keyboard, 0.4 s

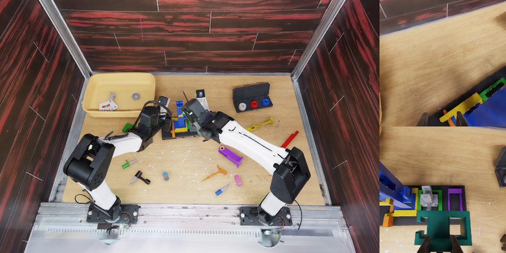R 39 779 480, -3 73 69, 100 -4 8, 19. L -108 871 561, 36 47 81, 91 2 -42, 28. Camera 981, -1 87 49, 100 1 0

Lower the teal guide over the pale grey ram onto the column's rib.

R> a20 r5 w34 x19
